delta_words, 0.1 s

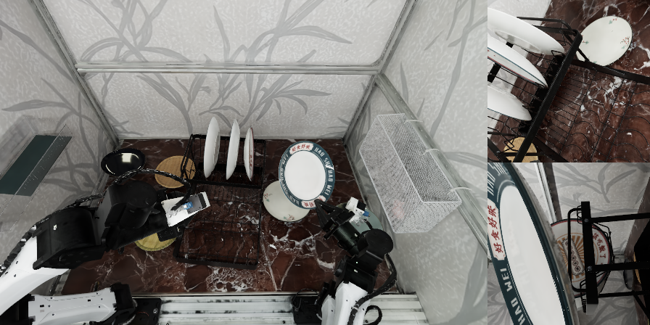R 228 631 355, -54 -3 84, -8 100 -2, 5. L -117 512 282, 57 55 60, 36 49 -79, 31. Camera 887, 1 78 63, 100 -1 0

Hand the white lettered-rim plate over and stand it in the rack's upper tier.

R left 31 up 33 near 42 tipaway 9 ccw 8 tipright 8 close 5 L left 9 up 5 near 14 tipaway 5 cw 3 tipleft 5 open 1
